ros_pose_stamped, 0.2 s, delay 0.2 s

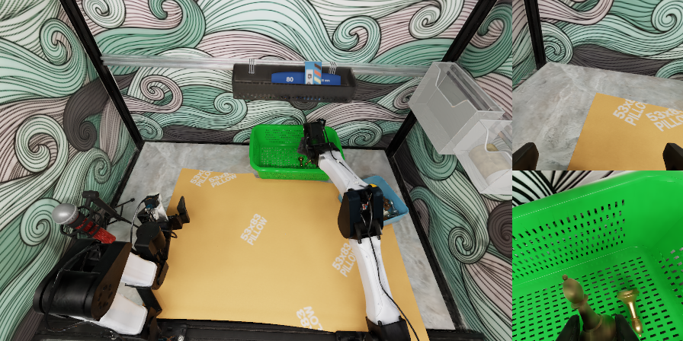R 669 -187 86, 75 -12 -65, -27 -95 -14, 27. L 358 317 120, 98 14 -12, 15 -99 8, 94. Camera -58 18 814, 63 2 -78, 4 -100 1
right_pose: {position: {x: 0.6687, y: -0.1868, z: 0.0862}, orientation: {x: -0.894, y: 0.154, z: -0.420, w: 0.006}}
right_gripper: {position: 0.0272}
left_pose: {position: {x: 0.3576, y: 0.3170, z: 0.1196}, orientation: {x: -0.742, y: -0.082, z: -0.665, w: 0.021}}
left_gripper: {position: 0.0940}

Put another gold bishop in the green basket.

right_pose: {position: {x: 0.6807, y: -0.1879, z: 0.0440}, orientation: {x: -0.890, y: 0.156, z: -0.429, w: -0.007}}
right_gripper: {position: 0.0000}
left_pose: {position: {x: 0.3577, y: 0.3170, z: 0.1199}, orientation: {x: -0.742, y: -0.082, z: -0.665, w: 0.021}}
